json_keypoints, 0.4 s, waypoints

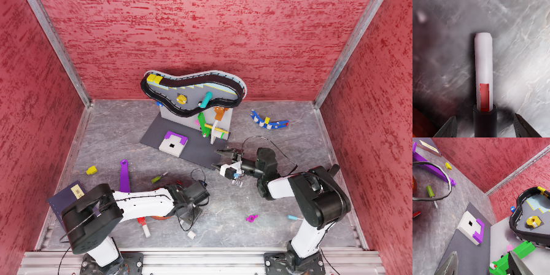R 333 -46 154, 36 93 -10, 62 -15 77, 51. L 178 56 19, 20 -15 -97, -59 -81 0, 58. Camera -132 21 962, 57 -3 -82, -1 -100 3
{"right": {"points": [290.3, -158.0, 165.7, 311.0, -41.0, 126.4, 354.8, -51.9, 181.2]}, "left": {"points": [154.1, 73.3, 134.9, 154.9, 24.4, 18.6, 200.5, 87.2, 18.4]}}

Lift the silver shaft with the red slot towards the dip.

{"right": {"points": [290.1, -158.0, 165.4, 310.7, -41.0, 126.1, 354.6, -52.0, 181.2]}, "left": {"points": [156.3, 72.5, 133.5, 157.5, 22.0, 17.8, 203.9, 85.6, 17.3]}}
